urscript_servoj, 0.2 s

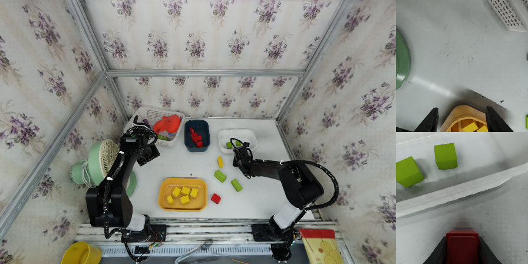R joints 22 100 45 0 26 31, 379 -213 30, 66 -18 -73, -26 -97 0, 31. L joints -2 86 75 -65 1 -33, 309 294 165, 26 -1 -97, 52 -84 15, 52. Camera -123 64 889, 64 -1 -77, -1 -100 1
servoj([0.3851, 1.7539, 0.7867, -0.0022, 0.4496, 0.5325]) # right
rq_move(166) # right
servoj([-0.0388, 1.4945, 1.3109, -1.1323, 0.0148, -0.5842]) # left
rq_move(108) # left

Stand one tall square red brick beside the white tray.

rq_move(92) # right
rq_move(109) # left
